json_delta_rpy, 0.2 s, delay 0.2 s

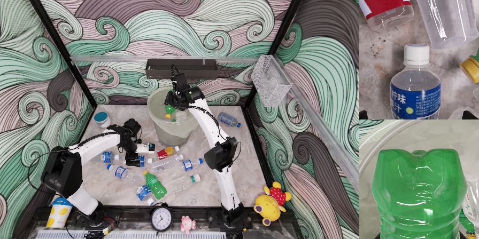R 486 -28 286, 58 36 -73, -3 -89 -46, 59. L 275 148 83, 1 -21 -98, -100 -7 0, 93. Camera -127 -71 879, 64 0 -76, 1 -100 0

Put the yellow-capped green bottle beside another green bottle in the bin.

{"right": {"position": {"x": -1.5, "y": 4.8, "z": -29.0}, "rotation": {"roll": -2.5, "pitch": 3.0, "yaw": 0.9}, "grip": 0.55}, "left": {"position": {"x": 0.1, "y": -1.9, "z": -8.3}, "grip": 0.99}}
